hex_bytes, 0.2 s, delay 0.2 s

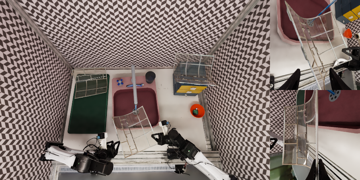R 116 980 34, -79 57 22, 61 78 14, 2. L -125 912 -8, 50 66 57, 81 -59 -3, 51. Camera 1150, 0 94 35, 100 0 0

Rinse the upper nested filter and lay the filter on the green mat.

7F97EC8057E8806822FFF81180682B7F78157DC724
